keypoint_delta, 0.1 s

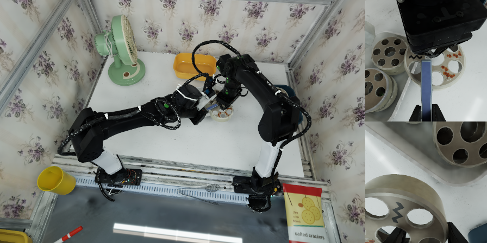R 196 744 503, 1 100 -1, 66 0 75, 42. L 96 707 448, 66 64 40, 52 0 -85, 10. Camera 894, 0 87 49, 100 0 0

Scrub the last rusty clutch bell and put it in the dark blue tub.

R500497498529500534474499471 L501520501485512502495512485
